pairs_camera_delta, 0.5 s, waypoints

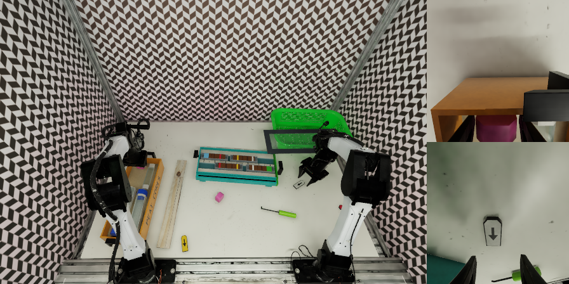R 400 167 945, -23 72 65, 55 65 -52, 42. L -330 97 968, 1 42 91, 100 7 -4, 44. Camera 883, 1 -63 -77

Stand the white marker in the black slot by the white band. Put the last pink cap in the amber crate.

R: position x=+6 y=+12 z=+34 rotation rx=-0.2 ry=-0.2 rz=+0.2 grip=-1 | L: position x=+2 y=-26 z=-34 rotation rx=+0.0 ry=-0.1 rz=+0.0 grip=-1
